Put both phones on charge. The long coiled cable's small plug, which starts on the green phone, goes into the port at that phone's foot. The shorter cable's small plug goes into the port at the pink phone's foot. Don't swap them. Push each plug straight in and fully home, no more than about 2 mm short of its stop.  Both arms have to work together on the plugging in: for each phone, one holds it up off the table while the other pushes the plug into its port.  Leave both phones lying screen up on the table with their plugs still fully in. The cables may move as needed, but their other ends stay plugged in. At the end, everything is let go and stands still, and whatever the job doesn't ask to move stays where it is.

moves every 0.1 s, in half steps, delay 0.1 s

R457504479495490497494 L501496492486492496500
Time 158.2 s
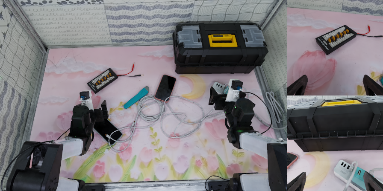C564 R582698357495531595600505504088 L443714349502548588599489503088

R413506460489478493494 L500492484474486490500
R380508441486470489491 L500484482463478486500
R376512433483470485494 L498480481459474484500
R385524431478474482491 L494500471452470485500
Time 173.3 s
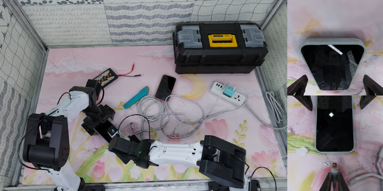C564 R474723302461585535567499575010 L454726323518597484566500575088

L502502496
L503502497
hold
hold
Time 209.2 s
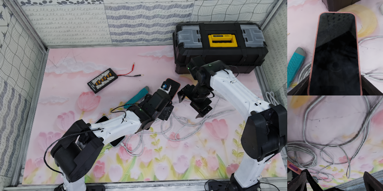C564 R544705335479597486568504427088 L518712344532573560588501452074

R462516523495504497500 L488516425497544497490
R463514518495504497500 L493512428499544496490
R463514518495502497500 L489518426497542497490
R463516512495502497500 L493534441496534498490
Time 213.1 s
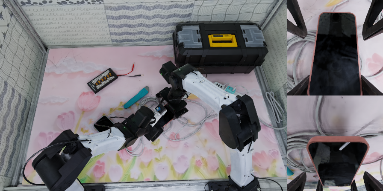C564 R524715337480596483565500424088 L513720325550574545568499426074

R502500493
R505498491
R507498489
R507498489
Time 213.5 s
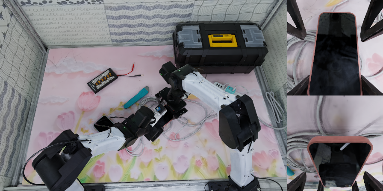C564 R523716337479596484564501423088 L513720325550574545568499426074

R504496492
R502492496
R500490500
R498490501
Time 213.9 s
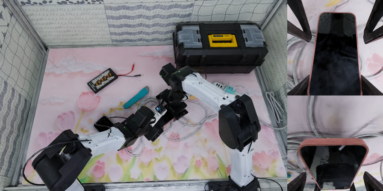C564 R524717336480596482564499423088 L513720325550574545568499426074

R500492503
R500496500
hold
hold
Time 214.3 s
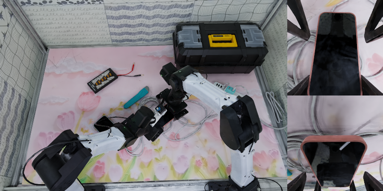C564 R524716336479596483564501423088 L513720325550574545568499426074

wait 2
R500506500
R500514500
R500514500
R500516500
R498518501
R498520501
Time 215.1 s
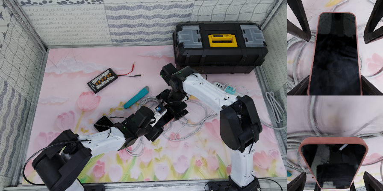C564 R524717336479596484564501423088 L513720325550574545568499426074

R497522500
R497526500
R499524498
R500520500
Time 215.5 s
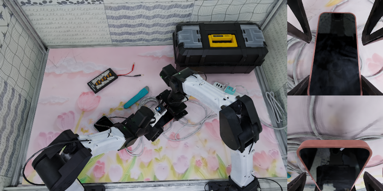C564 R524718336479596484564502423088 L513720325550574545568499426074

R500518500
R500516500
R500516500
R502516499
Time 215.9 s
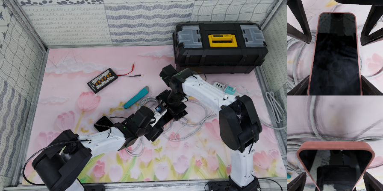C564 R524719336478596485564502424088 L513720325550574545568499426074

R502516499
R500514497
R502514496
R502512496
R502506499
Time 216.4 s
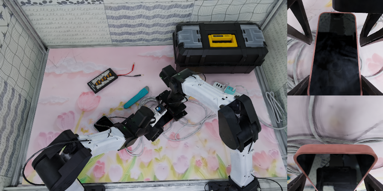C564 R524720336479596484564501423088 L513720325550574545568499426074

hold
hold
hold
hold
R500498500500500500471
